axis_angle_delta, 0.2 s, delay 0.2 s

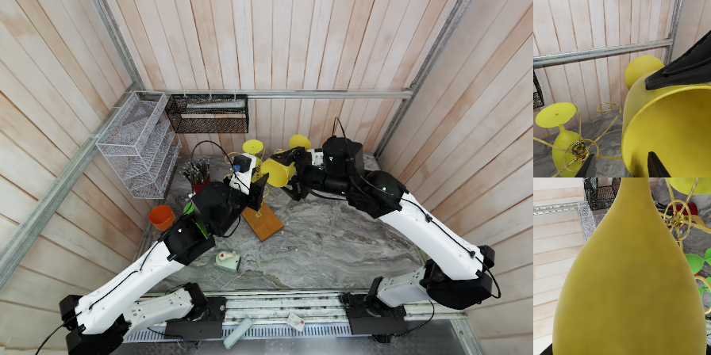R 256 28 444, 52 78 -34, -29 -21 -93, 79. L 255 79 431, 85 -53 -8, -53 -85 1, 36. Camera -124 66 882, 63 -1 -78, -2 -100 0

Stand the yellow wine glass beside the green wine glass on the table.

right gripper: 6.9
left position: 1.0 -0.6 1.4; rotation: -0.71 -0.66 -0.26 2.7; gripper: 3.7
